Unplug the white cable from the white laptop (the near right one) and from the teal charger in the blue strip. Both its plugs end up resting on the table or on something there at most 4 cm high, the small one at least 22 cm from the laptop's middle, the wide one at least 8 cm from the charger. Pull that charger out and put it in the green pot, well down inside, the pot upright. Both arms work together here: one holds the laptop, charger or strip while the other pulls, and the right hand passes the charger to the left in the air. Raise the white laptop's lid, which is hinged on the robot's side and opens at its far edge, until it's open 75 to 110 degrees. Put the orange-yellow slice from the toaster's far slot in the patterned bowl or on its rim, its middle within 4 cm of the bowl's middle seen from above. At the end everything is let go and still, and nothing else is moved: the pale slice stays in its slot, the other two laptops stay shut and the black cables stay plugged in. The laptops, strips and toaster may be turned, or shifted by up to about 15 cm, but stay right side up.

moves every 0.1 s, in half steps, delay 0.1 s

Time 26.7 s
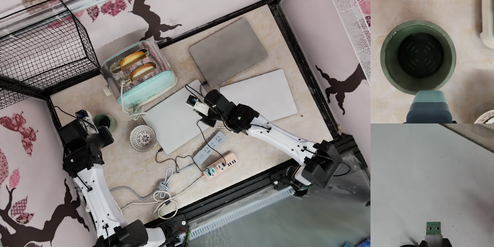C586 R513719279446583517539506592013 L421706256488594533590496544026

R469552512510496497490 L476508505497498508490
R471544509508496499490 L479508506499498506490
R475538507506496499490 L479508506
R476540503504496498490 L483508506
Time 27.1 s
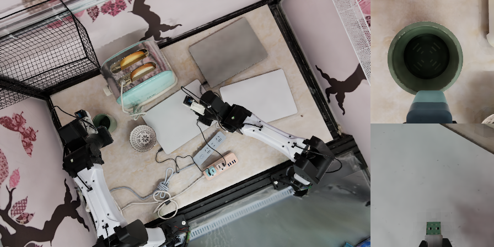C586 R511724281447583519539503592013 L420706256486594532590498544026

R480540500504494498490 L487508506
R480540498504494498490 L494504503
R480538498502494498490
R482540498
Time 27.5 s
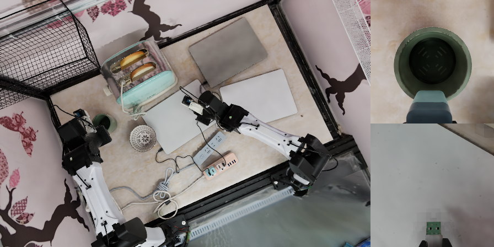C586 R509727282447582520539502592013 L418707257485594532590499545026

R483536496
R485530496
R485522496
R485520496
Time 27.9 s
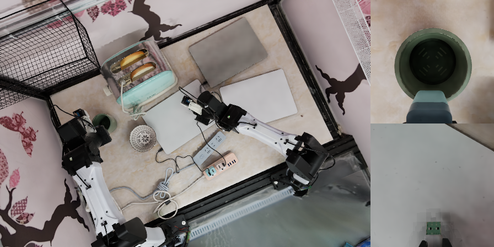C586 R509729282447583520539503592013 L418707257485593532590499545026

R487522495
R487520495
R489518495
R492508499
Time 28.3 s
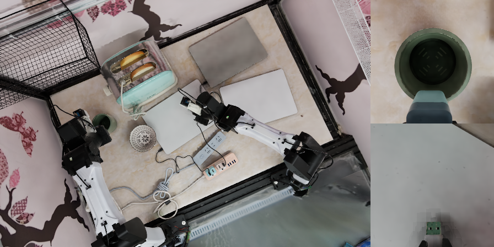C586 R508731282448583519537502593013 L418707257485593532590499545026

R494498503
R496494504
R498498502
hold
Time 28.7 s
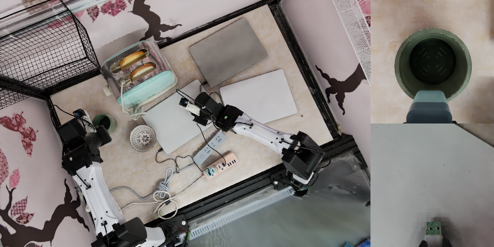C586 R507731282447583519536502593013 L418707257485593532590499545026

hold
hold
R502502500500502500521 L489506525
R502502500500502500521 L476512553
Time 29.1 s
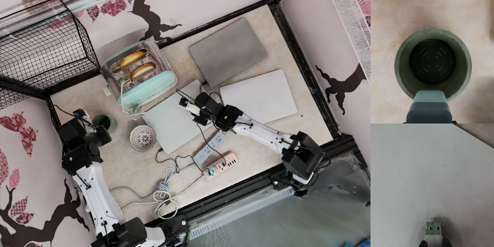C586 R507731282447583519536502593014 L418707257485593532590500545026

R502502500500502500517 L476514553
R511474495 L487532532494500497490
R521446490 L499542510491500495490
R529420487 L499540510491500495490
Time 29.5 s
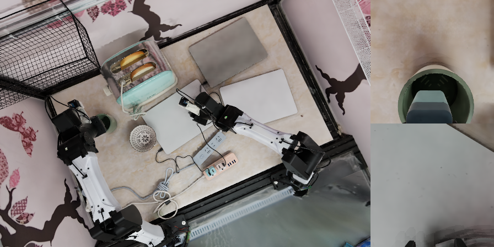C586 R507731282447583520537501593033 L413708265483592534590500544026

R548400497499494494510 L499550508494500497490
R561394509501490492510 L502560504
R558418512501488490505 L506554499
R572452518496482484519 L506558499
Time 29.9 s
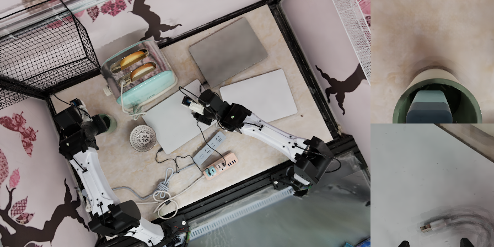C586 R512720283449584520535499594042 L412714267484593532590500544026

R582478517493476477519 L504552502
R587486518493472475510 L504556502
R591488520493470475519 L506546499
R592498516493466473519 L504530502
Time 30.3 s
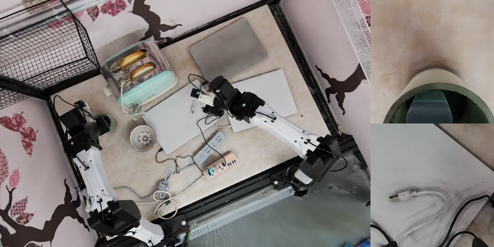C586 R522715290455588518528495596065 L412720266485594532590499544026

R588506510491466473511 L504520504
R591514508488464469513 L506520499
R593520506486464469513 L508522497
R591520500486466469507 L508522497
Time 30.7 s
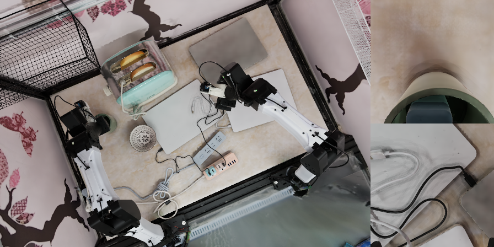C586 R534714296464592513514491599088 L412721267484593533590500544026

R596522497486466469500 L508520497
R598524497488466469500 L506516495
R596524497488468469500 L502510498
R600526497488468469500 L500504498
